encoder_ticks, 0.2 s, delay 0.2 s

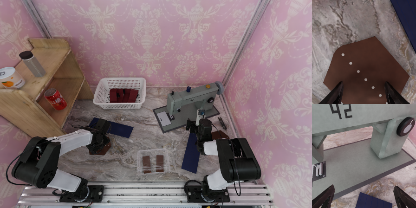R joints 3 87 20 42 5 3, 376 -301 93, 90 -4 -42, -5 -100 0, 95. L joints -18 86 37 -33 -19 -62, 247 286 25, 24 27 -93, 72 -69 -2, 65. Camera -128 -55 867, 63 0 -77, 0 -100 0
2082,3042,2280,2524,2103,2080,95,1848,3032,2474,1674,1828,1346,65

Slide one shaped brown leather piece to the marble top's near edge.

2082,3042,2280,2524,2103,2080,95,1849,3059,2457,1723,1829,1346,66
